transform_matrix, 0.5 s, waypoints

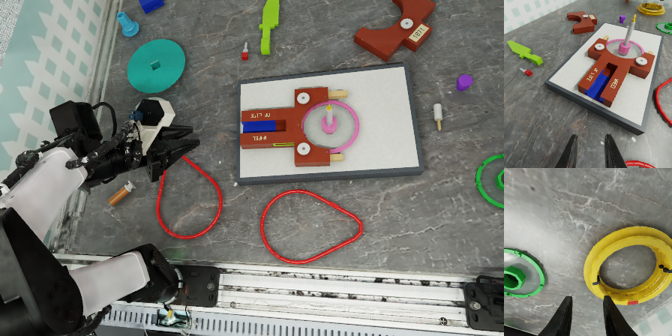R 295 -385 81, 1 1 -100, 55 -84 0, 30. L 256 259 109, 47 -75 -47, -85 -53 -1, 22. Camera -1 3 712, 31 21 -93, 7 -98 -20
right matrix: 0.837 0.547 0.007 0.295 0.547 -0.837 0.007 -0.385 0.010 -0.002 -1.000 0.081; gripper: 0.030
left matrix: 0.240 -0.850 0.469 0.256 -0.406 -0.526 -0.747 0.259 0.882 -0.011 -0.471 0.109; gripper: 0.022

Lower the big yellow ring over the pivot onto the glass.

right matrix: 0.963 0.268 0.019 0.309 0.268 -0.963 0.004 -0.389 0.019 0.001 -1.000 0.061
left matrix: 0.240 -0.850 0.468 0.255 -0.407 -0.526 -0.747 0.259 0.881 -0.011 -0.472 0.109
